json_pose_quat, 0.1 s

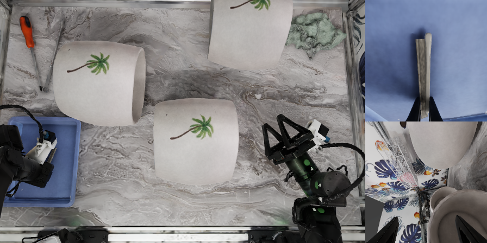R 316 -231 202, 86 51 -3, -14 16 -98, 75. L 197 400 18, -10 4 -99, -32 -95 0, 11. Camera 199 5 902, 17 -2 -98, 0 -100 2
{"right": {"position": [0.316, -0.231, 0.202], "rotation": [0.636, -0.584, 0.420, -0.279], "gripper": 0.075}, "left": {"position": [0.197, 0.400, 0.018], "rotation": [0.010, -0.986, 0.160, 0.053], "gripper": 0.011}}

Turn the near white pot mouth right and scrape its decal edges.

{"right": {"rotation": [0.637, -0.583, 0.420, -0.278]}, "left": {"position": [0.199, 0.400, 0.020], "gripper": 0.032}}
